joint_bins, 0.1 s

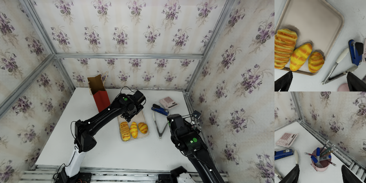R joints 19 52 59 -60 54 46, 227 -361 278, 62 -63 -46, -71 -71 0, 70. L joints -49 127 132 -74 -10 -90, 356 -48 176, 35 -12 -93, 63 -70 33, 87. Camera -87 -67 873, 68 0 -73, 1 -100 1

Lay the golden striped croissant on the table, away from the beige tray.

128 128 128 128 128 128 187 126 135 134 127 134 120 236
